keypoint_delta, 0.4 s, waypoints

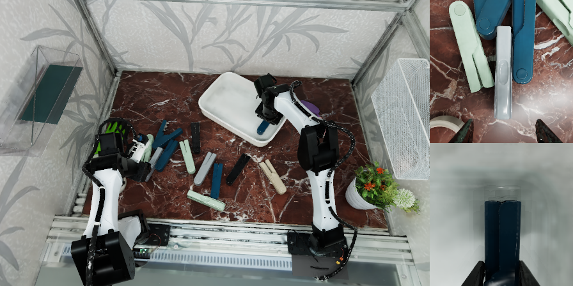R 235 908 608, 15 95 27, 82 3 -58, 30. L -255 854 361, 16 91 39, 93 0 -37, 60. Camera 950, 1 88 47, 100 -1 0

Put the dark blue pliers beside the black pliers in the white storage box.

R501507499490501502514499484 L500500500496500501505500498
